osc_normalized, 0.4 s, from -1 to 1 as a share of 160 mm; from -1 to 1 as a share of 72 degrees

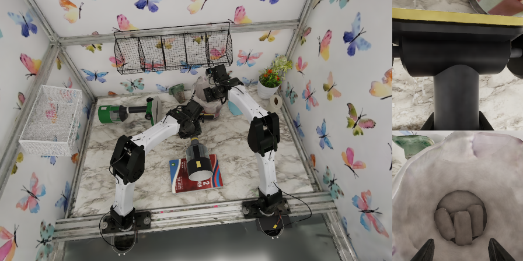R 538 -129 182, 59 19 -78, 31 -95 -1, 59. L 357 -18 119, 33 -21 -92, 7 -97 25, 36. Camera -187 3 970, 54 -4 -84, -10 -100 -2

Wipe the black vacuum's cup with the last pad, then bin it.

[-0.037, -0.010, 0.177, 0.009, -0.023, -0.003, -0.31, -0.026, 0.030, -0.032, 0.012, 0.018, -0.002, -0.57]
